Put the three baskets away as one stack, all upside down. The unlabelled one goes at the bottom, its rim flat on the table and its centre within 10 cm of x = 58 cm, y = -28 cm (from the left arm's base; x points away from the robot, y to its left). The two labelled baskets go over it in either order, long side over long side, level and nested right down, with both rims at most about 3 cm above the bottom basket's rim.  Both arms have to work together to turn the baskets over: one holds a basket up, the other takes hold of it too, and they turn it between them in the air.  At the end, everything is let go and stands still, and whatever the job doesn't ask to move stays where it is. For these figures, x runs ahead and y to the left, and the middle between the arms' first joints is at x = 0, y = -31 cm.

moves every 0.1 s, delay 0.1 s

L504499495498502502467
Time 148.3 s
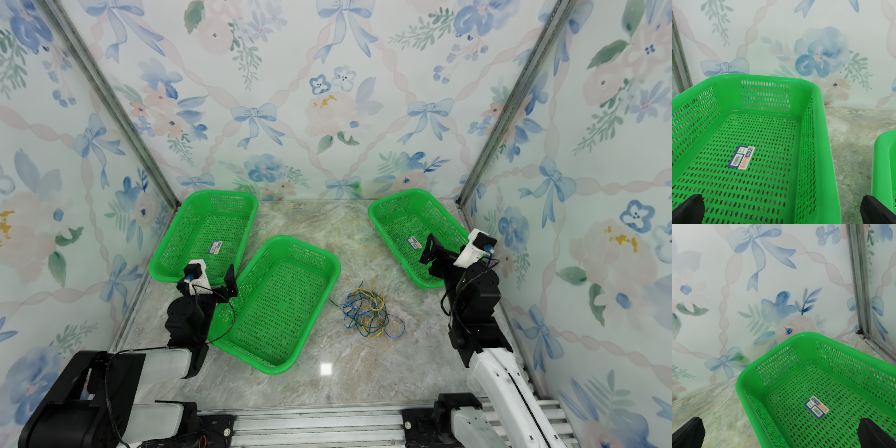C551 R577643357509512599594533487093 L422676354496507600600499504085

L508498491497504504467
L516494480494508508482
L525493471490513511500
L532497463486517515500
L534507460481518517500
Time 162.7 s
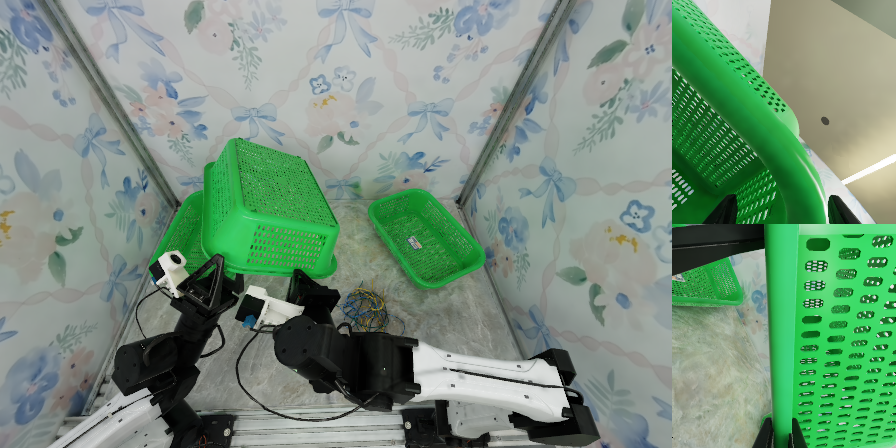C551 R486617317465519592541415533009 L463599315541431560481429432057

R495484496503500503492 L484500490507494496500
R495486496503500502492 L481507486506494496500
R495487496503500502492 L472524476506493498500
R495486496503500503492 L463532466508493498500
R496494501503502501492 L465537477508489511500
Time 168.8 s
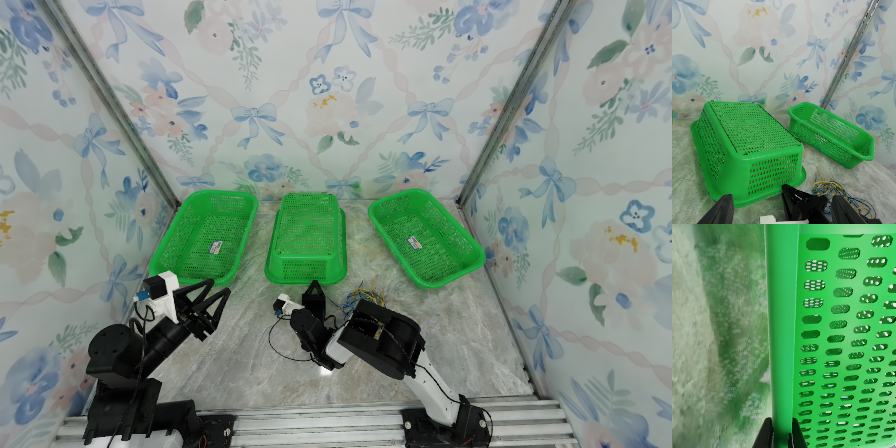C551 R491701356497515599500401515010 L445639321557498582578470445059

R501500500500501500506
R502502499
R503503498
R503503498
R502503498
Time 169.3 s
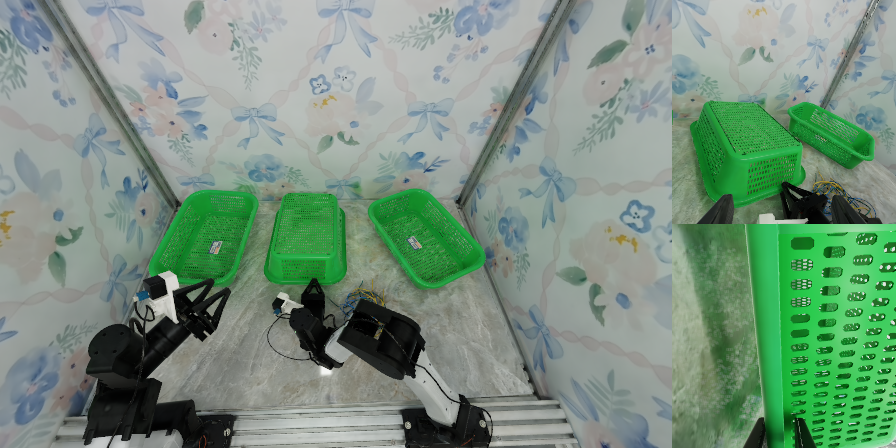C551 R490700356497514599502401514017 L445639321557498582578470445059

R502510498493500498500
R502516498487500498500
R501520498483499498500
R498515498481499500500
R498516498479498501500
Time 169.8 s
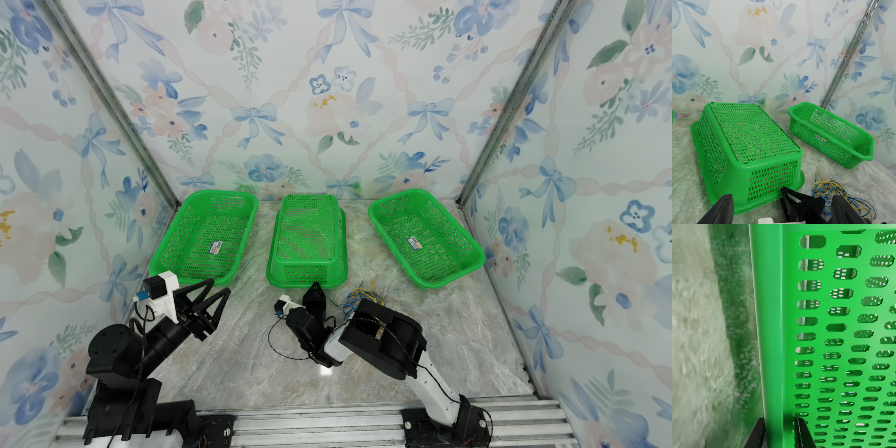C551 R492707356500528596500404528017 L445639321557498582578470445059

R498519497478498501500
R499515487483498500500
R499511478488498500500
R506497464490498500500
R511486454491497499500
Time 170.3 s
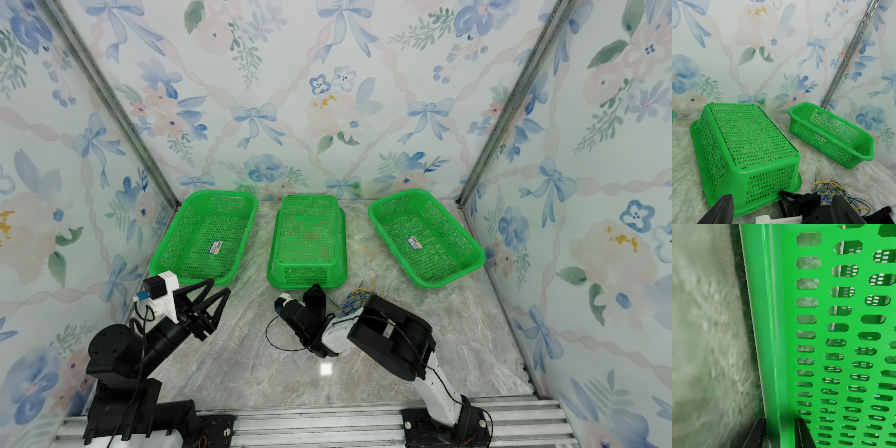C551 R492710351500541591502409541017 L445639321557498582578470445059

R524463462490498500500
R533443480491500503500
R544435494489502504500
R553440500487502503500
R564460497482501501540
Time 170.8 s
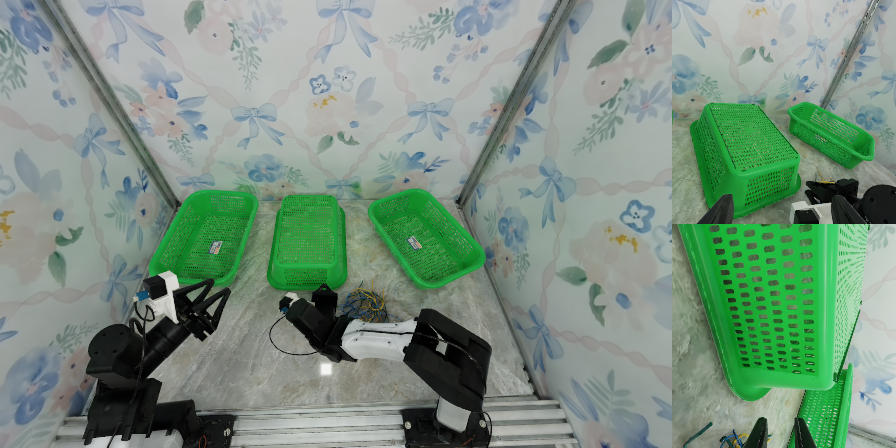C551 R503685348498545589512412545017 L445639321557498582578470445059

R569475494478499500540
R574489491476498501524
R576499488475497502500
R574511485474495503500
R571519483474494504500
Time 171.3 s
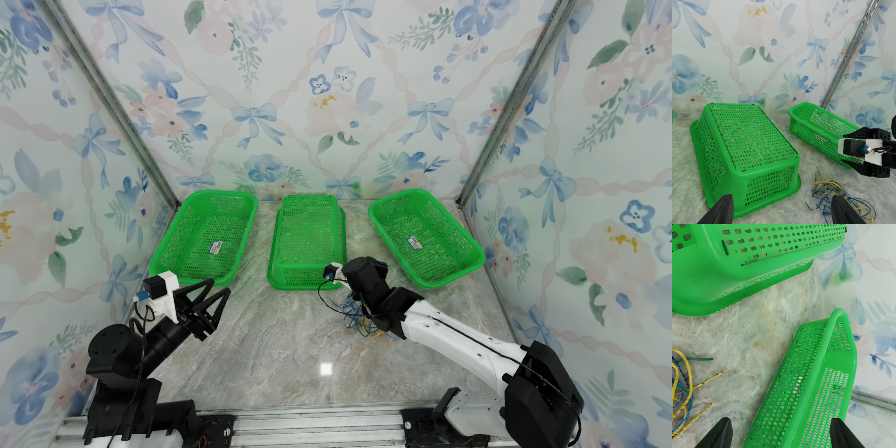C551 R539673353503563578525424560059 L445639321557498582578470445059

R567523482474493506500
R563523481475492508500
R555521482476491509500
R548516483479490510500
R529508487484488510500
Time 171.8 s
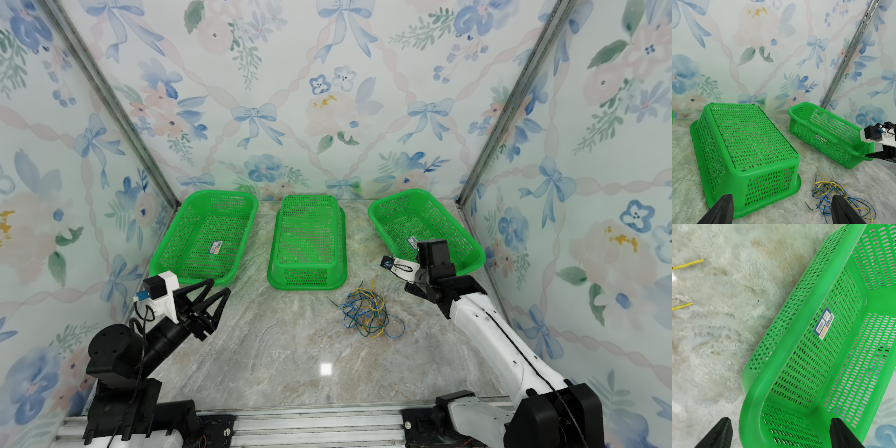C551 R569679352504579561535442574059 L445639321557498582578470445059

R515505490487488509500
R498505489491488507500
R489503490494489506500
R487502490496491505500
R489501491496493504500
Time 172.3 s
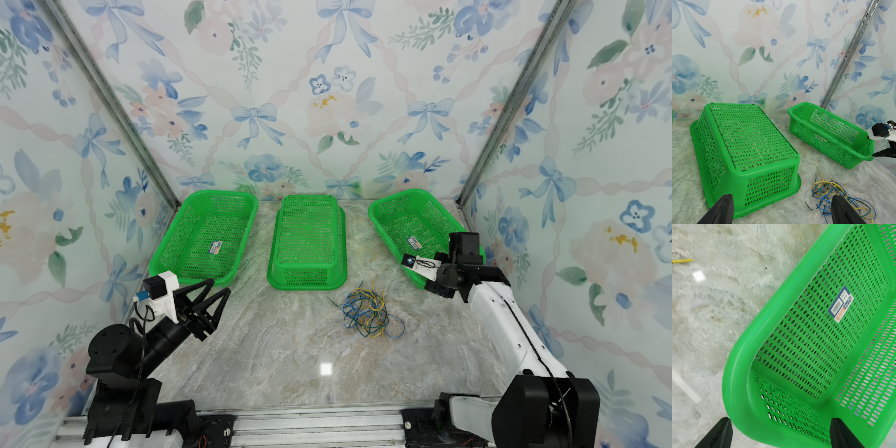C551 R575680351496584554533450580059 L445639321557498582578470445059

R491501492497495504500
R492500492497495503500
R494499494498496503500
R496498496499498502500
R498497498
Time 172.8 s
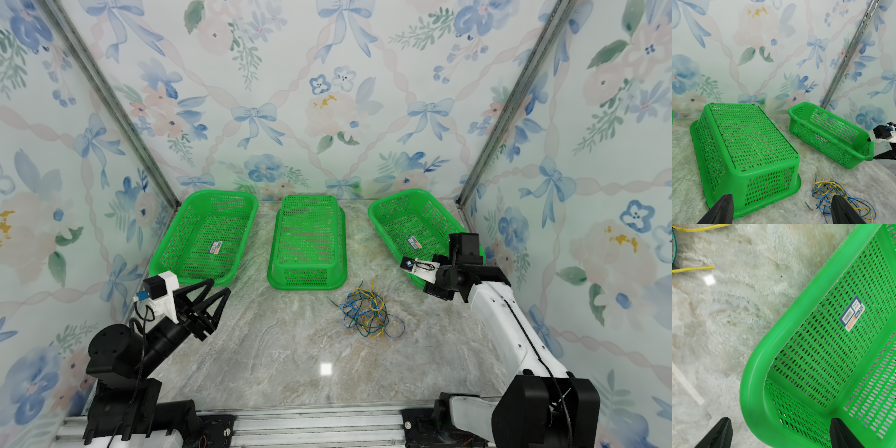C551 R573681349492586551531454583059 L445639321557498582578470445059

R499498499
R500497500
R500497501
R500497501
R500498501
hold
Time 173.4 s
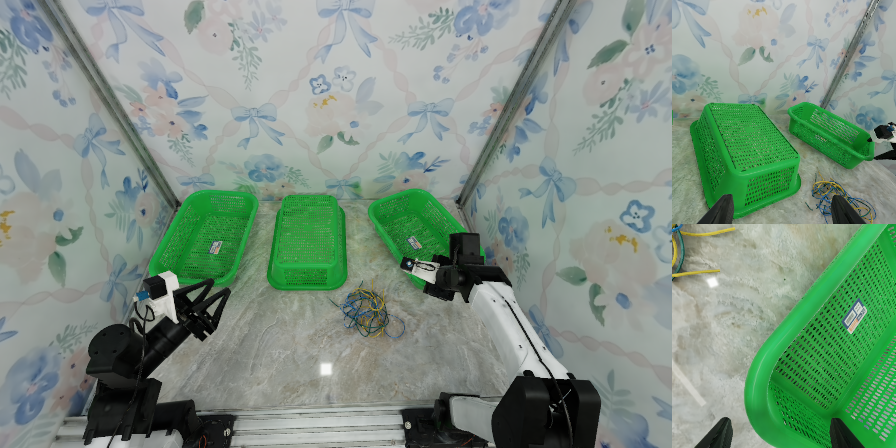C551 R573680349491586551531454583059 L445639321557498582578470445059

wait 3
R501506501498500500500
R501512501495500500500
R500526502490500500500
R499540502486499501500
R499542500485499501500
R500535499488500500500
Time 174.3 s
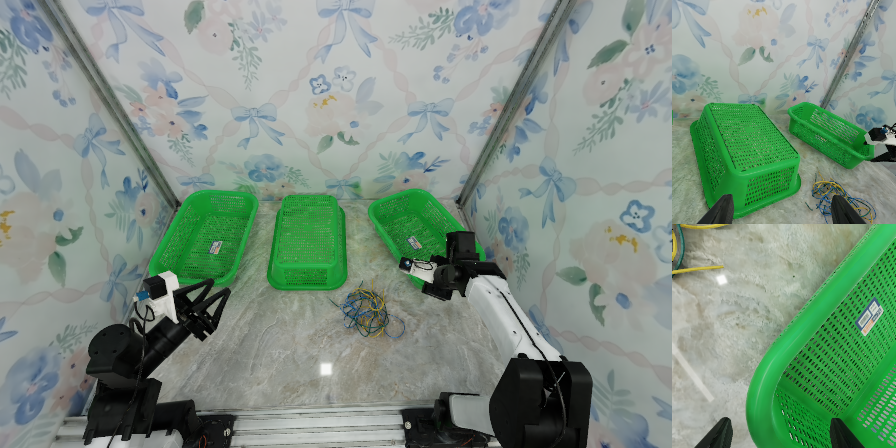C551 R573688350490590542531463587059 L445639321557498582578470445059

R499520499493500500500
R500512500496500500500
R500508500497500500460 L506501501500500499506
R500508500497500500460 L512501501500499498506
R498499500499500501460 L527502502499499494500
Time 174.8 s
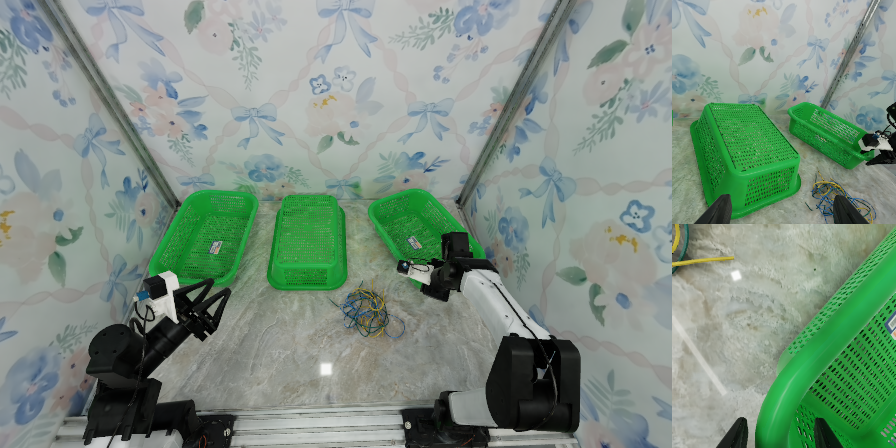C551 R573692350490592538531466589019 L449639321559497581576469443064

R496491499501500502480 L536503504498497492500
R492469500507500504484 L545506509496493488500
R487448501512500506484 L547509515494488486500
R478427503517502509484 L550509519494484484500
R471415507521503511490 L550503520496482481500
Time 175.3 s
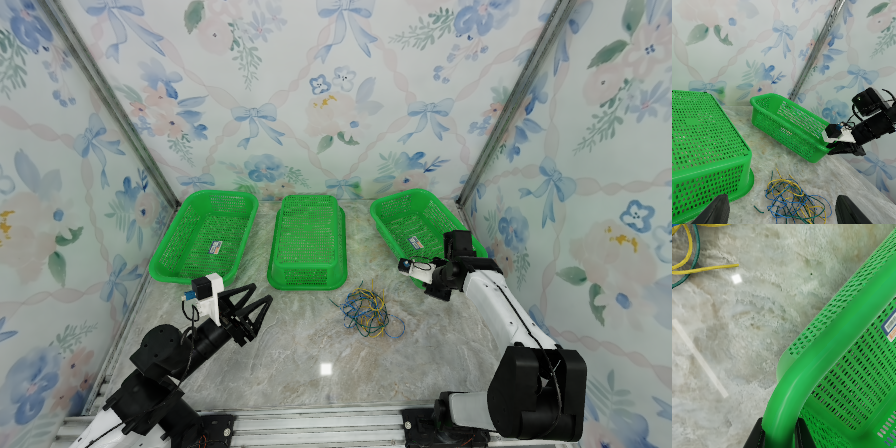C551 R571682348488590542534464587017 L474643319566499575568458439064

R460415510519508514490 L550495519498482478500
R455422508515512516490 L551487516500483475500
R450434507509517517490 L553476512501485471500
R451442506505522517490 L557465509502487468500
R452448506501527517490 L560466508501489467500
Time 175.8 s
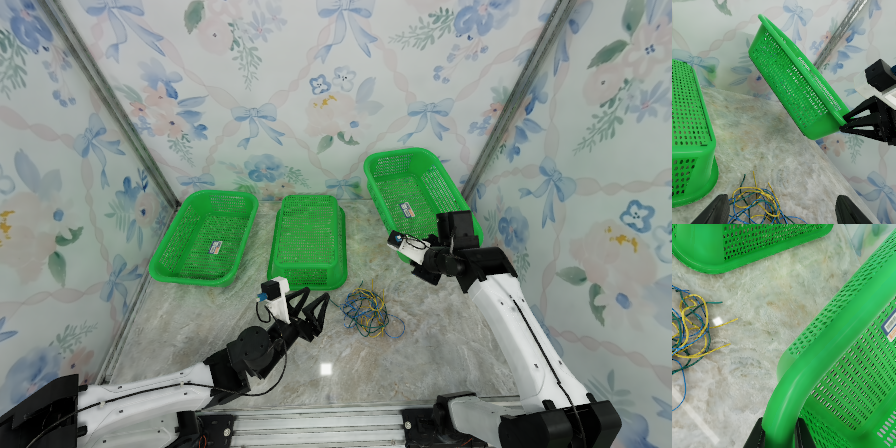C551 R551653350478578558548457577017 L503651325556496583568445451064

R453454509498530517490 L561475507499491469500
R455464511495533517490 L563483505497493472500
R456470510494534516490 L564489503496494474500
R459474509493534515490 L563493502495495477500
R462475508494533513490 L560499501495496480500
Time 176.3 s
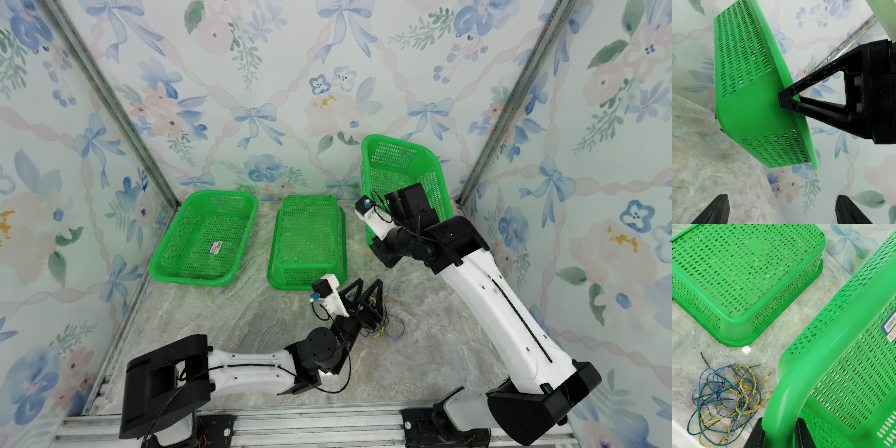C551 R526637351478579557575477561017 L533645330545480587550425457064

R475481507496528510490 L545503500495497486500
R487488506497523506490 L532506499496498490500
R501495504499516502490 L515507498497498495500
R506497505501511499490 L507506497
R507498506503507498490 L503508496
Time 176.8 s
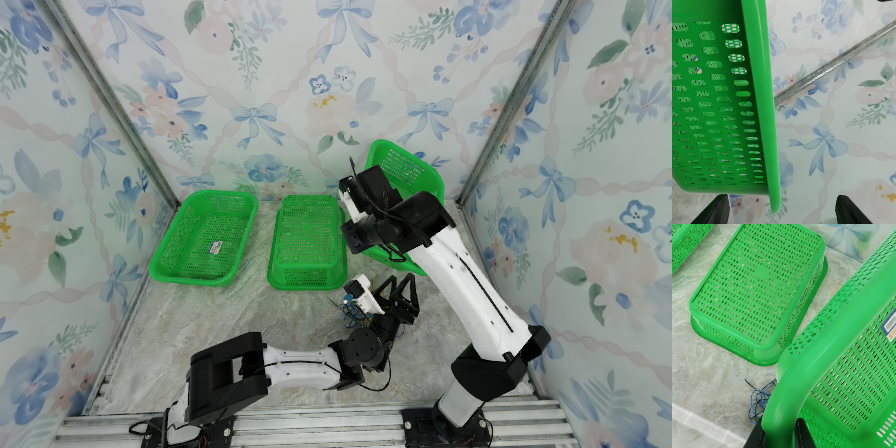C551 R518633351482582554589491544017 L545645331539476589539417461064

R505497507504505497490 L504508495
R503495509505503498490 L505508495
R503495509506503497490 L505508494
R502495509505502498490 L504508495
R500496508505502499490 L503506497
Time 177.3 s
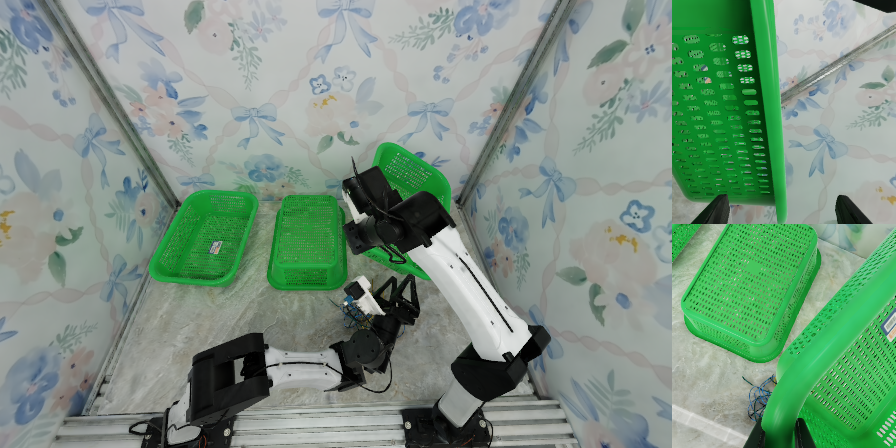C551 R519633351485581556590489541017 L546645330539477589539417461064

R499497506503501500490 L501504500
R499498504 L500503501
R499500502 L500502501
hold
hold
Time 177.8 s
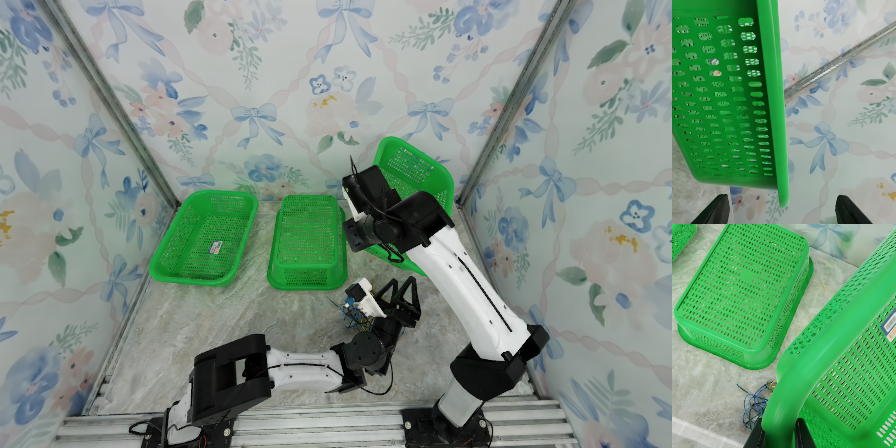C551 R519632353486580558591487540017 L546646330539477589540417461064

L500502500
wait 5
L501499509500499500500
L502497518501497498500
L506494524501496496500
L507491530502495494500
L506489527502495494500
